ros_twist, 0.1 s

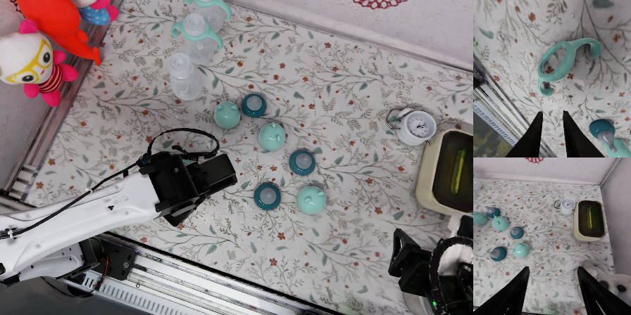R 236 -302 231, 69 6 -72, 9 -100 0, 72. L 180 128 86, -2 7 -100, 91 -41 -5, 31. Camera 156 7 762, 22 6 -97, 31 -95 1

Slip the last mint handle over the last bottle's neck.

right_twist: {linear: {x: 0.000, y: 0.000, z: 0.000}, angular: {x: 0.00, y: 0.00, z: 0.00}}
right_gripper: {position: 0.072}
left_twist: {linear: {x: 0.000, y: 0.000, z: 0.000}, angular: {x: 0.00, y: 0.02, z: 0.00}}
left_gripper: {position: 0.030}
